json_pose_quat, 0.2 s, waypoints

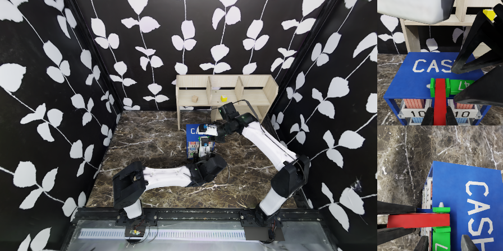R 331 -41 230, 18 61 -78, 97 4 25, 38. L 288 -14 218, 98 5 -20, 5 -100 0, 12. Camera -134 55 883, 64 0 -77, 1 -100 1
{"right": {"position": [0.331, -0.041, 0.230], "rotation": [0.141, -0.621, -0.709, -0.303], "gripper": 0.038}, "left": {"position": [0.288, -0.014, 0.218], "rotation": [0.015, -0.776, -0.021, -0.631], "gripper": 0.012}}

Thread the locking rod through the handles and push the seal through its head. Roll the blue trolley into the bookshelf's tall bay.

{"right": {"position": [0.319, -0.053, 0.238], "rotation": [0.145, -0.621, -0.715, -0.288], "gripper": 0.039}, "left": {"rotation": [0.015, -0.776, -0.020, -0.630], "gripper": 0.000}}
